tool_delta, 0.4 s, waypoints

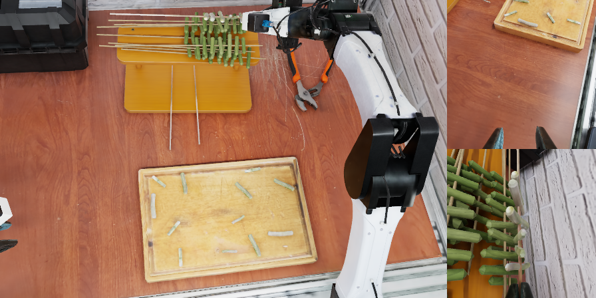R 131 670 592, -74 49 45, -4 -71 71, 1. L -280 708 148, 62 71 33, 47 -1 -88, 27. Camera 872, 9 91 40, 99 -10 0

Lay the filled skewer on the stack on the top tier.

R496494505501499501499 L500500500500500500501
